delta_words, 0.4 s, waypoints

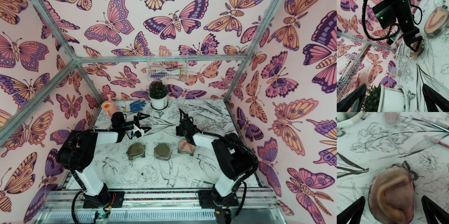R 114 749 462, -1 71 70, 100 -3 5, 95. L -132 638 440, 96 8 25, 2 94 -35, 95. Camera 798, -1 77 64, 100 1 0

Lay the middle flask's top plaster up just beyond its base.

R left 34 up 50 near 43 ccw 24 tipleft 1 open 1 L right 0 tipaway 0 open 1
